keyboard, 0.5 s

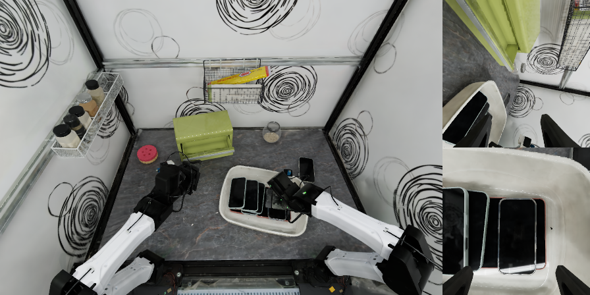R 242 772 367, 5 89 46, 99 1 -14, 93. L -85 649 436, 46 36 81, 17 -93 31, 52. Camera 887, 0 77 64, 100 0 0

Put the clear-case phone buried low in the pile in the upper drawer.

R> d1 f13 s3 l1 L> x1
